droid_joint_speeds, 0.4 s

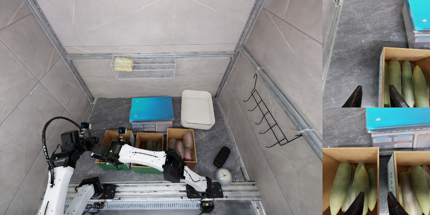R joints 77 131 128 -75 43 75, 215 141 188, 70 0 -72, -4 -100 -3, 36. L joints 11 42 44 -49 7 6, 235 325 205, 69 -1 -72, 2 -100 3, 42. Camera -109 -72 913, 63 1 -78, -1 -100 -2

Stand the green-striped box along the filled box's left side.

[-0.23, -0.85, -1.06, 0.39, -0.05, -0.30, 0.43, 0.34, 0.30, 0.25, -0.05, 0.23, 0.26, 0.40]
